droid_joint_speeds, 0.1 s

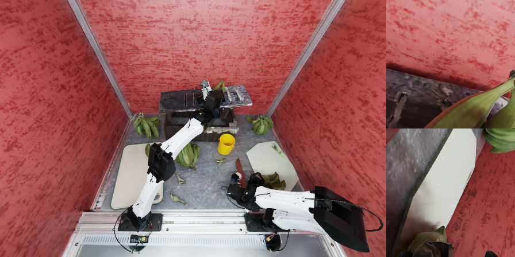R joints 58 75 21 -49 66 3, 193 -293 78, 73 -57 -38, 42 -7 90, 52. L joints -40 133 135 -9 -37 -28, 561 -40 356, 99 -6 -11, -1 -92 40, 85. Camera -51 59 797, 63 -1 -77, 0 -100 1

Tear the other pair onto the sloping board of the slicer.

[0.38, 0.27, 0.22, -0.74, -0.12, 0.85, 0.42, -0.15, -0.57, -0.91, 0.26, -0.14, -0.06, 0.05]
